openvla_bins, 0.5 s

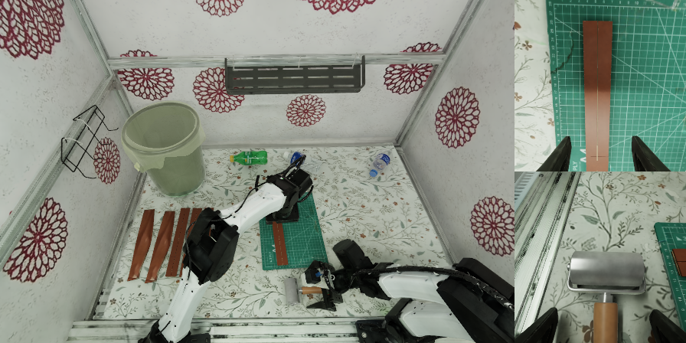R 156 361 810, -76 46 46, -7 -77 64, 88. L 77 159 908, 1 44 90, 100 -8 3, 56. Camera 878, -2 -64 -77

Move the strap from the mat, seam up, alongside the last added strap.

144 99 95 129 128 129 238 127 148 143 92 132 129 152
